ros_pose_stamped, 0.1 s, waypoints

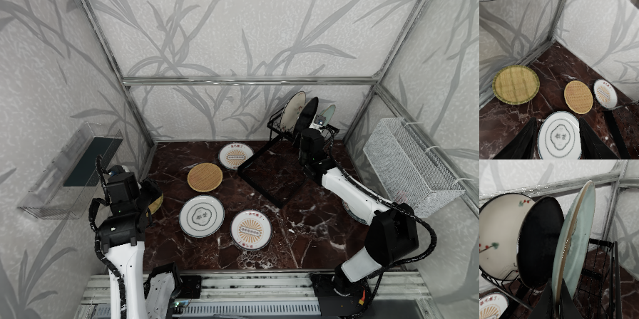R 489 -220 314, 94 -29 -18, -32 -94 -13, 7. L 247 368 300, 80 20 -56, 47 -79 39, 47. Camera -120 65 883, 64 0 -77, -1 -100 0
right_pose: {position: {x: 0.4893, y: -0.2200, z: 0.3139}, orientation: {x: 0.752, y: -0.163, z: 0.636, w: 0.055}}
right_gripper: {position: 0.0066}
left_pose: {position: {x: 0.2465, y: 0.3682, z: 0.3001}, orientation: {x: 0.825, y: 0.318, z: 0.464, w: 0.057}}
left_gripper: {position: 0.0474}

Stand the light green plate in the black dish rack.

right_pose: {position: {x: 0.4892, y: -0.2181, z: 0.3049}, orientation: {x: 0.763, y: -0.154, z: 0.625, w: 0.057}}
right_gripper: {position: 0.0000}
left_pose: {position: {x: 0.2465, y: 0.3682, z: 0.3003}, orientation: {x: 0.827, y: 0.313, z: 0.463, w: 0.058}}
